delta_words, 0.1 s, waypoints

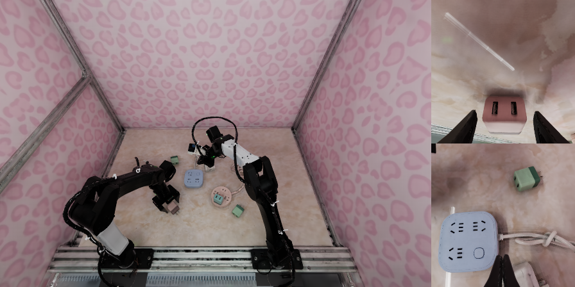R -92 804 538, -64 77 4, 7 1 100, 0. L -218 866 330, 22 95 -21, 69 0 72, 64. Camera 891, -1 77 64, 100 1 0

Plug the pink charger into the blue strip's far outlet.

R up 1 away 1 tipaway 0 L right 1 down 1 near 2 ccw 1
